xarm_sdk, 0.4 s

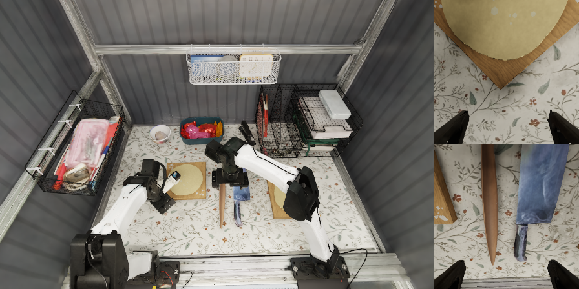R 282 10 119, -2 -2 -100, -2 -100 2, 87. L 258 294 82, 27 -1 -96, -69 -70 -19, 88. Camera -117 65 882, 63 -1 -77, -2 -100 -1
right.set_servo_cartesian([282.1, 9.9, 119.4, 178.9, 0.9, -1.2])
right.set_gripper_position(843)
left.set_servo_cartesian([257.5, 294.2, 82.1, -169.0, -11.6, -46.7])
left.set_gripper_position(850)

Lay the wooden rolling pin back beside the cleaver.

right.set_servo_cartesian([282.9, 9.7, 122.5, 179.6, 0.5, -1.3])
right.set_gripper_position(846)
left.set_servo_cartesian([257.7, 294.0, 82.1, -169.0, -11.6, -46.7])
